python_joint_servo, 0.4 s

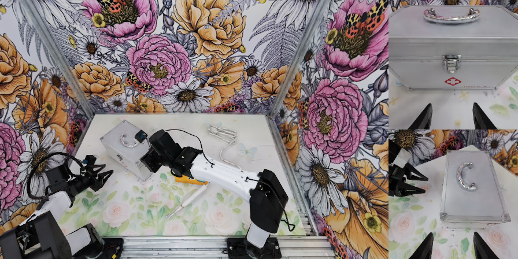R joints 55 97 82 -20 -2 -1, 280 113 236, 44 69 -58, 84 -54 0, 50. L joints 31 66 22 -3 56 42, 284 312 115, 75 -52 -40, -57 -82 0, 49. Camera -130 -69 868, 65 -1 -76, 0 -100 1
right.servo_j([0.963, 1.698, 1.425, -0.343, -0.029, -0.012])
right.gripper.move(0.050)
left.servo_j([0.540, 1.148, 0.390, -0.056, 0.979, 0.725])
left.gripper.move(0.049)

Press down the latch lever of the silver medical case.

finish()
